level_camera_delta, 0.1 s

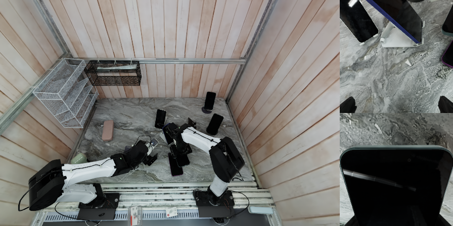R 66 821 353, 3 100 -4, 96 -2 29, 71. L -112 779 372, 37 61 70, 70 30 -64, 93. Camera 888, 0 77 64, 100 0 0

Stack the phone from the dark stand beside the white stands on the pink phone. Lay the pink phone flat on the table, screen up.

R476525473504505505459 L468430533545501507500
